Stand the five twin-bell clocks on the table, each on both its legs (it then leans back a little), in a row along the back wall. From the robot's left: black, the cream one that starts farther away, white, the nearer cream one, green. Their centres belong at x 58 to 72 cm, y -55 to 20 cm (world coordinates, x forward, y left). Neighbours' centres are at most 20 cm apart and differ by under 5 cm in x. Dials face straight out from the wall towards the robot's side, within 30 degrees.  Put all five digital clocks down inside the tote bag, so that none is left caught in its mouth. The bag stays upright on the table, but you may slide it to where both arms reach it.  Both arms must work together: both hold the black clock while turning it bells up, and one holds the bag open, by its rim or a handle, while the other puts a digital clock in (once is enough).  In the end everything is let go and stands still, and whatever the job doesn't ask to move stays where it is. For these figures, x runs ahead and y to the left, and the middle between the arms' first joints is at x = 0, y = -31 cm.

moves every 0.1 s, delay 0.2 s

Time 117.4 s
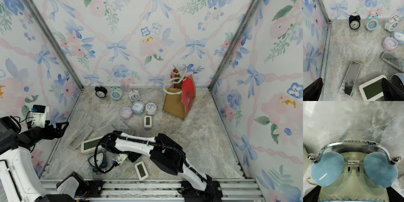C551 R476692312530592524435502576082 L386637327506561579600500492091

R501438505505504509490
R499431510507506513490
R495431516509510518490
R493434521510513521490
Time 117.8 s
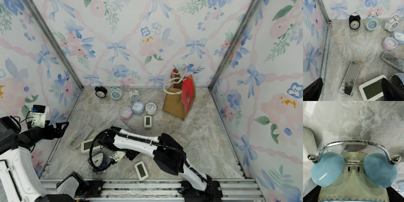C551 R474682313528593525435499576082 L386637327506561579600500492091

R492445528510516522490
R491453531510518522490
R487460535510519523490
R483463538510520524490
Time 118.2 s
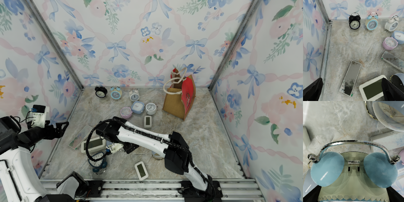C551 R472668319516594529446484582082 L386637327506561579600500492091

R481464541510521525490
R479467544509522526490
R480473545508522525490
R480480546507522523490
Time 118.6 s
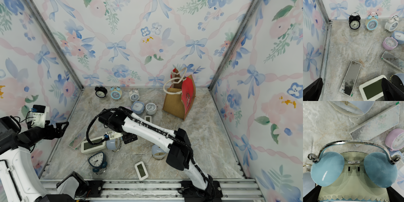C551 R470661330506594533466470589082 L386637327506561579600500492091

R481483547507522523490
R482482548507522524490
R484479549508522525490
R484475551509521526490
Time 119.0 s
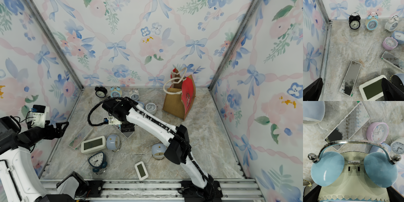C551 R467658343497593538491462592082 L386637327506561579600500492091

R485474553510521526490
R487474554510521526490
R487477540509515521490
R489476540509515521490
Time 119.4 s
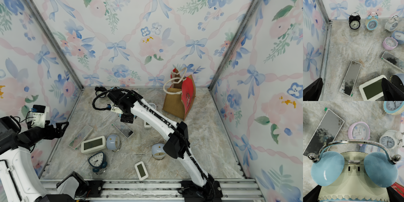C551 R467655357490590543516458589082 L386637327506561579600500492091

R490474542510516523490
R489474537509513521490
R491473541510514522490
R494471547511516523490
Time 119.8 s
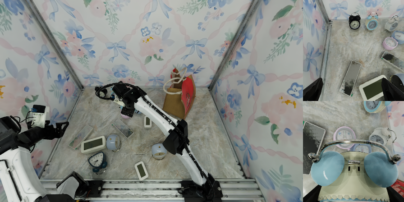C551 R468654367486587548534458584082 L386637327506561579600500492091

R493472540511513521490
R495470543512514522490
R497469546512515524490
R495471539511512521490
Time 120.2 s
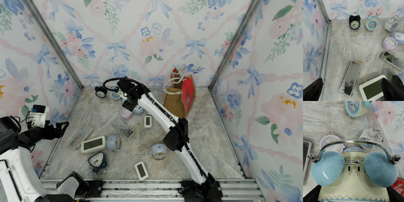C551 R470653377483583554550460577082 L386637327506561579600500492091

R499470544512513522490
R501468547513514524490
R498466541513512522490
R502464544514513524490
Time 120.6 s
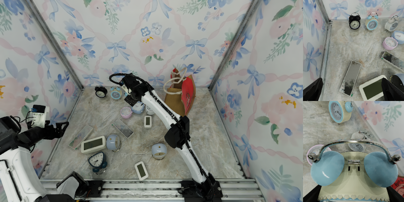C551 R473652387481579559563464569082 L386637327506561579600500492092

R504466546514514524490
R501467540513512522490
R506465543514513523490
R509463545515513524490
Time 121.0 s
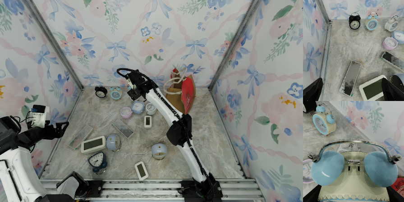C551 R477649397478573565576471558082 L386637327506561579600500492092

R506461540516511523490
R510464542516512523490
R512467543516512523490
R509469541516511522490
